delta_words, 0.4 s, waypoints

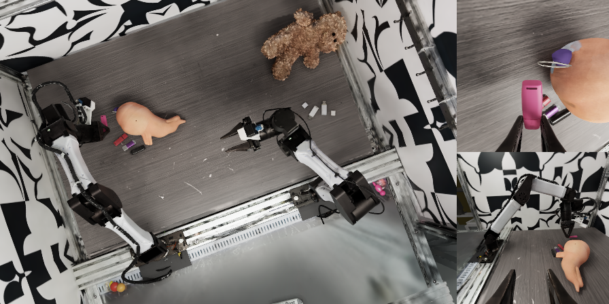R -8 1129 82, -94 1 -35, -35 4 94, 34. L -437 1319 142, 34 93 17, 93 -36 9, 19. Camera 1389, 0 100 5, 100 0 0

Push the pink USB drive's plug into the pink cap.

R right 2 up 8 away 3 tipaway 1 tipleft 1 open 1 L right 10 down 18 near 21 tipnear 7 ccw 1 tipright 4 close 6
